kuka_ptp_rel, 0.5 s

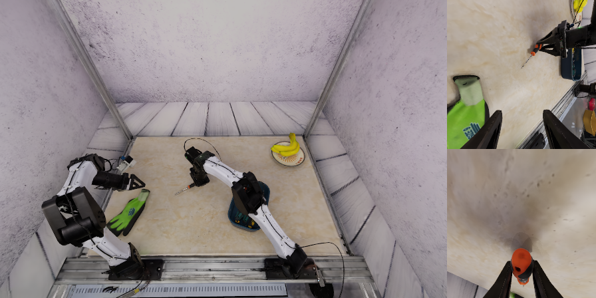R joints 45 148 134 -61 -8 105, 391 97 28, 12 27 -96, -85 -47 -24, 24. L joints 27 98 77 -77 42 40, 299 334 158, 22 -64 -74, -25 -77 59, 51. Camera -131 -44 889, 66 0 -75, 0 -100 -1

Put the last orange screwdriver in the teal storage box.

R: PTP_REL {A1 -2.91, A2 -8.88, A3 -10.15, A4 -4.31, A5 0.03, A6 -9.46}
R: GRIP(0.0)
L: GRIP(50.8)
